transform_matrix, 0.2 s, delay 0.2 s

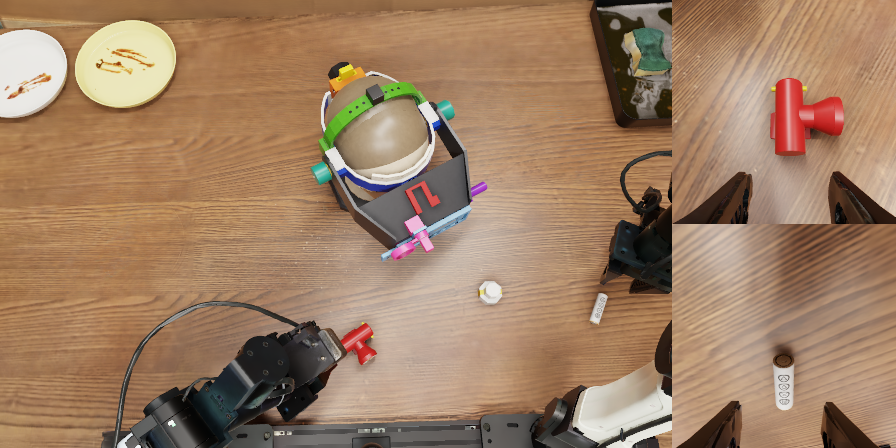R 216 -370 60, -23 12 -97, -47 -88 0, 39. L 121 75 79, 38 -61 -70, -84 -54 0, 38. Camera 36 34 888, 33 1 -94, -3 -100 -3
right matrix: 0.852 -0.470 -0.230 0.216 -0.454 -0.883 0.122 -0.370 -0.260 0.000 -0.966 0.060; gripper: 0.039
left matrix: 0.377 -0.844 0.381 0.121 -0.589 -0.536 -0.605 0.075 0.715 0.004 -0.699 0.079; gripper: 0.038

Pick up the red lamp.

right matrix: 0.852 -0.471 -0.229 0.216 -0.455 -0.882 0.122 -0.370 -0.259 0.000 -0.966 0.060; gripper: 0.038
left matrix: 0.376 -0.846 0.379 0.118 -0.596 -0.533 -0.600 0.077 0.710 0.000 -0.704 0.068
